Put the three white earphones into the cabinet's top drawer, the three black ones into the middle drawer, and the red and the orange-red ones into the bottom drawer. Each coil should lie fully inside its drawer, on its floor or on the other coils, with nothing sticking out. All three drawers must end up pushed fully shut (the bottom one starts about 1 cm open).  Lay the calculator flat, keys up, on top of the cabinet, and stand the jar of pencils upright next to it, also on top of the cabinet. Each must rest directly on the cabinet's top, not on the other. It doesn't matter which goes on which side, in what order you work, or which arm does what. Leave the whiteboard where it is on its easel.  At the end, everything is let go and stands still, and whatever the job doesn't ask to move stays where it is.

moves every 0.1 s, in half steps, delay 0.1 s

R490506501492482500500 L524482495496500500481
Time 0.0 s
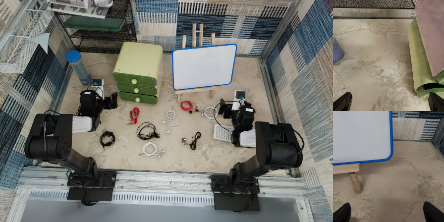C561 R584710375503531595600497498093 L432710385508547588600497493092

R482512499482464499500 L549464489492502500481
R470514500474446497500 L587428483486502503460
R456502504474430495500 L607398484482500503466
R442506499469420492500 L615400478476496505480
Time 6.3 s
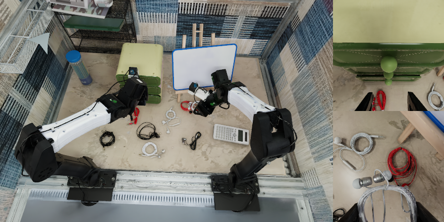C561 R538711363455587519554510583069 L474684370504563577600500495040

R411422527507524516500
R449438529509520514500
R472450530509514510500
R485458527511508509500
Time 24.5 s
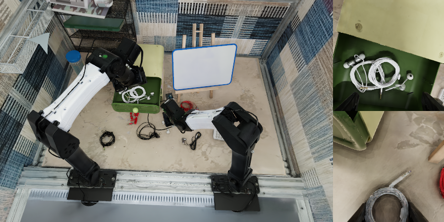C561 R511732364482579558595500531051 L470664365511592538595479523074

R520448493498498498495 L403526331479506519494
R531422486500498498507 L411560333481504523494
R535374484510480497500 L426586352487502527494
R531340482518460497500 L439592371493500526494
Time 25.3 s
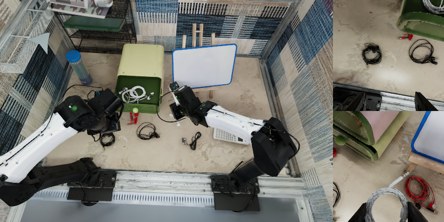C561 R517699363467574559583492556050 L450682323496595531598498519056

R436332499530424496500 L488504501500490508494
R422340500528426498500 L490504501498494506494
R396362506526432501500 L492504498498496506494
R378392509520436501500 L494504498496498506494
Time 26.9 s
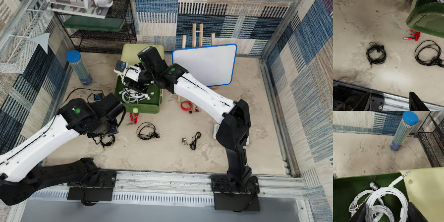C561 R464669372427559534523474594050 L449682324492595532598501522044

R488464493507496510500
R490470493504496508500
R496478494504498506500
R500484498
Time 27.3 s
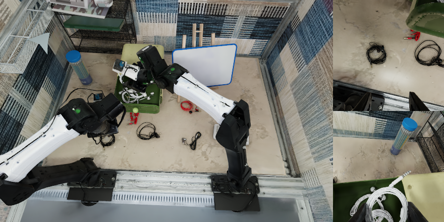C561 R462666371424556534522473594050 L449682324492595532598501522044

R502490500
R504492498
R504494498
R506494498
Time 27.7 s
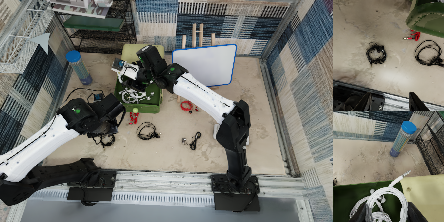C561 R462666371424555534522472594050 L449682324492595532598501522044

R506494498
R504496498
hold
R502506500
R502510500
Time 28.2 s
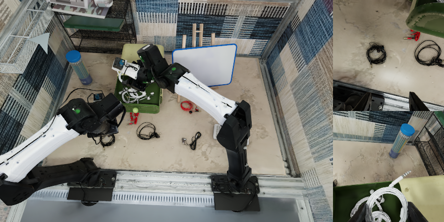C561 R462664371423554535522472593050 L449682324492595532598500522044

R502510500
R500508500
hold
hold
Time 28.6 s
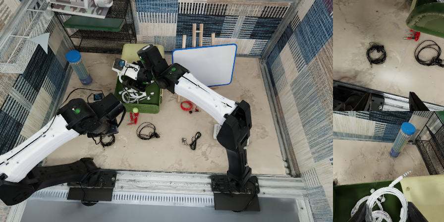C561 R463665371424555534522472593050 L449682324492595532598500522044

hold
R500522500494500496500
R498542500490500493500
R498564500485500491500
R498584500481498487500
R496596500479498485500
R494598502477498487500
R496600504477498485500
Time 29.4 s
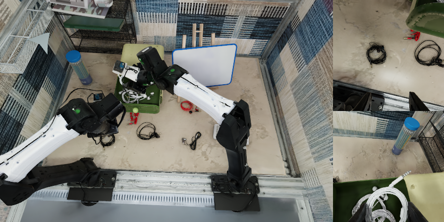C561 R462670370425558532520474594050 L449682324492595532598500522044

R498598504477498485500
R498582504479500489500
R502566504483502491500
R504554504486502493514
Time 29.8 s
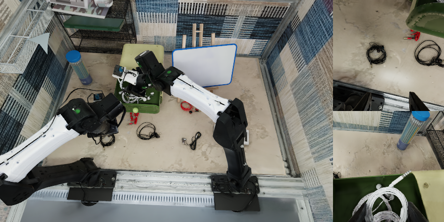C561 R462676370426561529519478596050 L449682324492595532598500522044

R504548506486502493512
R502546506488502493507
R502546508488502493500
R514528501490502495500
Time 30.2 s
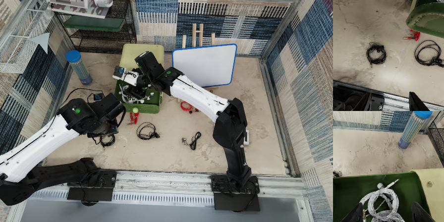C561 R461678370427563527518480596062 L449682324492595532598500522044

R528502494492502496500
R538460492500502500500 L519498511514506503500
R543426488506502506500 L537496522526512505500
R581398480506502506500 L560492539544518506500
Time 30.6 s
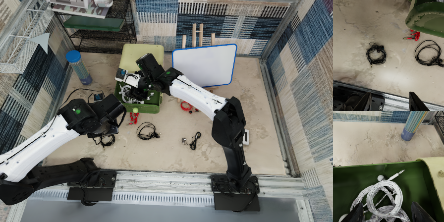C561 R464682370430566525519483597062 L450682324492594533598501519044

R617384476504504504500 L571486556558518505500
R655410470498510496495 L578484568568518502500
R670444465493514488495 L582480574574518500500
R665508445485514481494 L574480570568516496500
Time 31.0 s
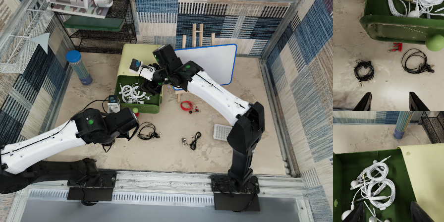C561 R486668368431566530527484595058 L462683329497581559600502503044

R655550433481514477495 L568478562560514495500
R634586421479514475500 L547476548544508494500
R617596413481514477500 L530474532530504494500
R599600412485514481500 L517476521518500495500
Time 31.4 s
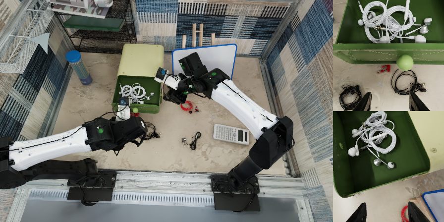C561 R507679358441576527533493594054 L468683335502568573600501496044

R590602417489514483500 L511482513512500497500
R576602424495516486500 L507486510508500498500
R566604428497516488500 L506488508508500500500
R554600431502514492500 L504492506
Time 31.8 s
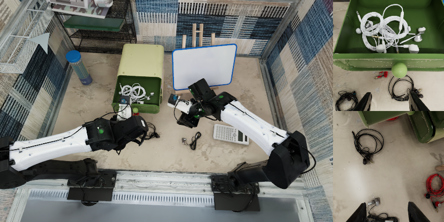C561 R524702339453587518539501592054 L470681337503564577600500496044

R542596434502512492500 L502494504
R525572451506508496500
R514552469508508498500
R504518494512506501500
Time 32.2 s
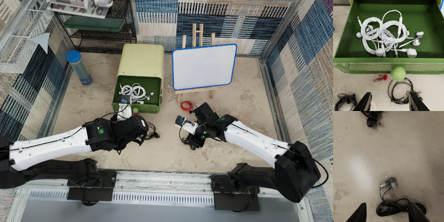C561 R531719326460590515542504590054 L470680338503563578600500496044

R496498508512506503500
R495486514512504503500
R497486512510502503500
R498488508510500501500
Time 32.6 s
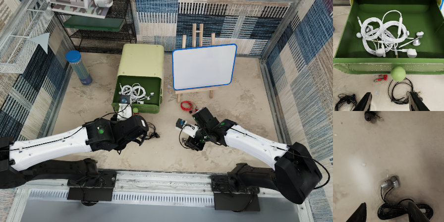C561 R531720326459590517544503590054 L470681338503563578600500496044

R500488506508500502500
R500492504506500500500
hold
hold
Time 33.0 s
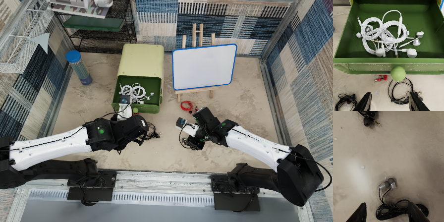C561 R531718327458589520545500589054 L470681338503563578600500496044

hold
hold
R488522503500498500500 L509512514
R476542507500494500500 L518524529
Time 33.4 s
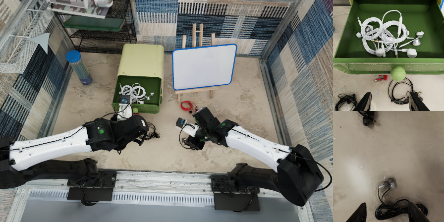C561 R531719327459588521544499590054 L470681338503563578600500496044

R472560508 L522530543
R475566511 L523532551
R479550513 L523518553
R483534515504500506500 L521506557500504494500
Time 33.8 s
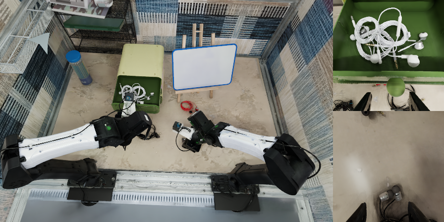C561 R528729327460590518542501591054 L472685345500563578600503498044

R487526513504500506500 L520500571500506494500
R491526511 L519494587502506494500
R494520506 L522486603502506492500
R496512504 L528476611505506490500
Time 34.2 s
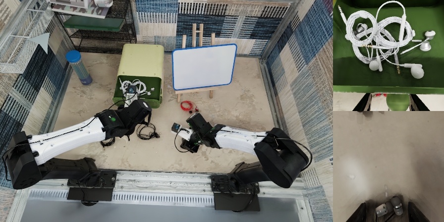C561 R526732328458588520542499591054 L472689355498566575600505499044

R500510500500500500495 L532468614507508488500
R502510498498500498495 L530468615509508487500
R502510498498500498494 L529466597509508487500
R504508498496500498494 L528466581509508487500
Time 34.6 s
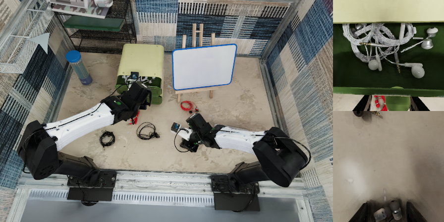C561 R526732329457588521542499591048 L473689371497566575600505499044

R504508498496500498494 L525468561509508487500
R504506496496500496494 L521470553509506487500
R506506498498500496494 L517472549509504487500
R506506498498500496494 L517472549509502487500
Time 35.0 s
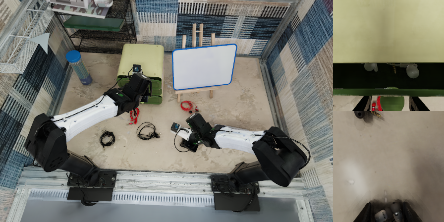C561 R525732329456587520541500591039 L475688377499566575600504497044

R506506498498500496494 L516472541509502489500
R506506498498500496494 L516472531509502489500
R506506498498500496494 L513472523509502489500
R508506498498500496494 L511474521509502489500
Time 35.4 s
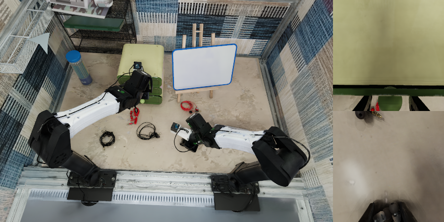C561 R525732329456587520541500591031 L475688379500566575600504497044

R508504498498500496494 L511474521509502489500
R508506498498502496494 L511474521509502489500
R508506496498500496494 L509476520507502490500
R508506498498502496495 L509476518508502492500
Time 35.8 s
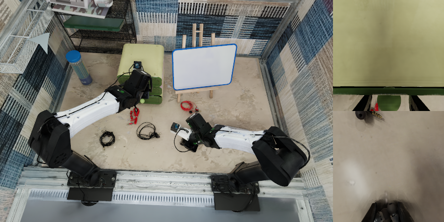C561 R525732329456587520541500591028 L476687380502566575600502496044

R508506498498502496507 L507480514508500494500
R508488496 L505486486506500496500
R510472495 L500494460
R516448491 L494510434510500499500
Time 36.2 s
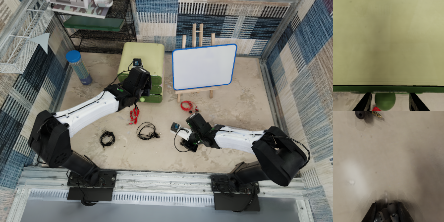C561 R526732328457588520542500591027 L477684382504563577600499495044

R514424493 L487526417516498501500
R500426502504498506500 L484576427528496502500
R491442511506498508500 L484608455542492502500
R490466509504498508500 L485606479542492500500
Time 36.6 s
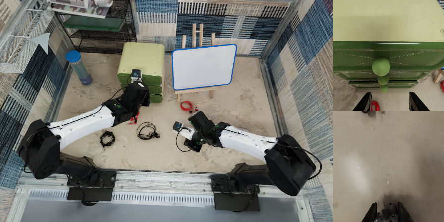C561 R529726326461590518542500591028 L477693371506552585600499493044

R488474507504498508500 L490574493542492498500
R483472513507498510500 L500514504534494492500
R481470515509498512500 L500486502526496493500
R479470517509498512500 L498484496514498495500
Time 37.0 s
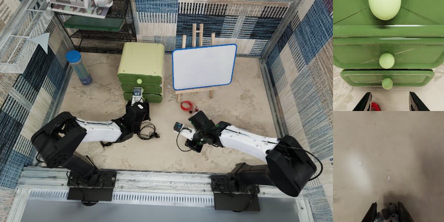C561 R530726326463591517542501591028 L476701372505537593600498495044

R483474513509498512500 L491504486
R486484509504498508500 L489522481494498508500
R490492505502498506500 L487532479491498511500
R492496502 L489530481491500511500
